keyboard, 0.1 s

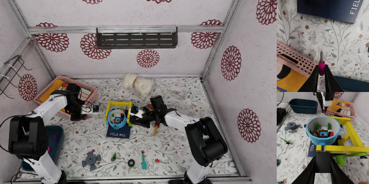R -28 778 454, -83 54 13, 8 -11 99, 30. L -318 799 486, 14 98 15, 11 13 -99, 13. Camera 900, 0 76 65, 100 0 0

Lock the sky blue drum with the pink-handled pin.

R> x11 L> d10 r5 w3 e2 x13
